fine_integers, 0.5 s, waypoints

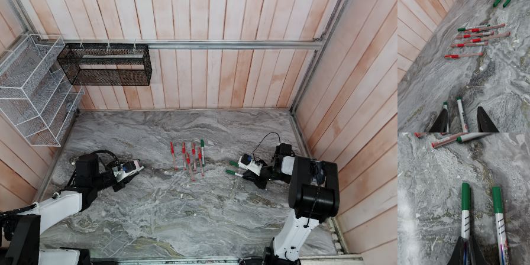R 342 -269 19, 30 63 -71, 91 -41 2, 9. L 328 178 106, 61 -63 -48, -79 -42 -46, 35. Camera -129 -61 878, 64 -1 -77, -2 -100 0
34220,-26854,1927,-21720,-14171,-9040,856,32832,17775,10564,20324,-16167,15287,3537

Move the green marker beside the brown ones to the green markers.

33603,-26636,1335,-21733,-13850,-8694,2616,32074,24130,9925,22963,-12885,13722,3562
